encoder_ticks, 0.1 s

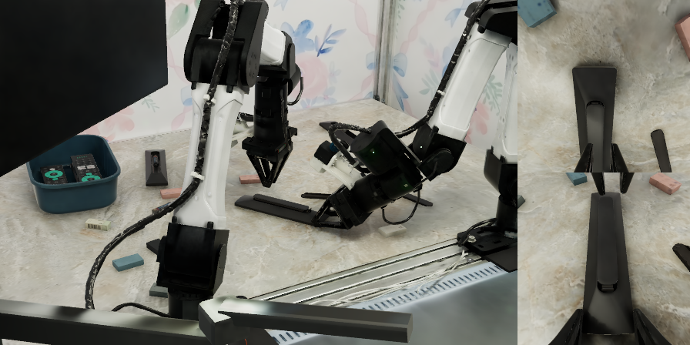R joints 67 89 19 28 26 22, 193 -40 17, 66 43 -61, 55 -84 0, 43. L joints -45 117 93 -61 -2 -79, 292 19 63, 7 -4 -100, 56 -82 7, 11. Camera -829 658 639, 80 -44 -40, -48 -88 1
2814,3065,2262,2367,2347,2300,43,1540,3380,3108,1352,2027,1144,11

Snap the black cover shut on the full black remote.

2814,3065,2262,2367,2347,2300,33,1561,3419,3114,1350,2040,1174,0
